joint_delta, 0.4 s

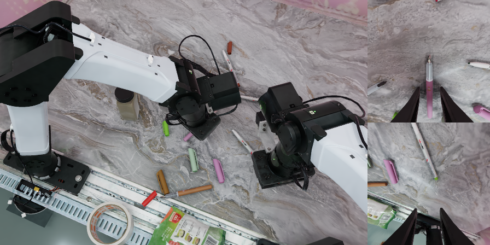R joints 39 74 48 -65 0 6, 147 -183 82, -1 0 -100, 55 -83 0, 41. L joints -55 110 67 -35 -7 -31, 234 6 13, 23 -10 -97, -39 -92 0, 35. Camera -84 -78 703, 40 16 -90, 38 -93 0

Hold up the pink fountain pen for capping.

R500500500500500500499 L499498502491498499465
